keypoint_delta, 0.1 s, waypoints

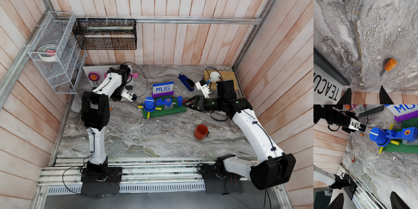R 163 692 440, -81 51 27, 58 75 32, 63. L -233 863 602, -34 93 15, -18 9 -98, 36. Camera 950, 2 84 54, 100 -2 0

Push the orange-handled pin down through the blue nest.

R501501500497496498502503501 L483530472487494502490499493
